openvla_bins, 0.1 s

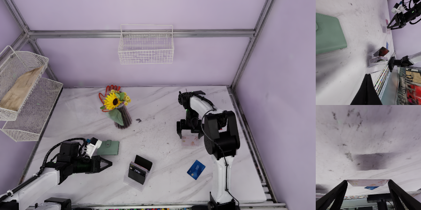R 164 159 932, 3 78 62, 100 1 -7, 84. L -218 264 819, 79 14 60, 60 -33 -72, 0. Camera 882, 0 -63 -78

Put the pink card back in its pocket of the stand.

120 129 120 136 132 130 211 128 128 128 128 128 128 0
